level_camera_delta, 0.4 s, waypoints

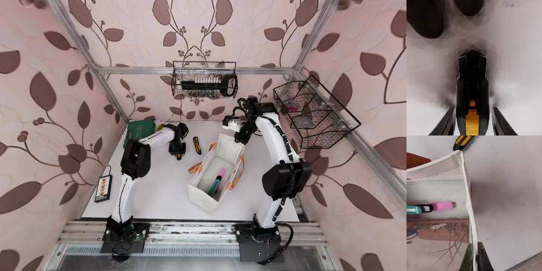R 172 569 429, -23 96 16, 52 -2 86, 4. L -161 785 474, 0 100 -1, 100 0 7, 42. Camera 798, 0 78 63, 100 0 0

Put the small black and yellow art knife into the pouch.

R505507494495497498496 L501502501500501500458
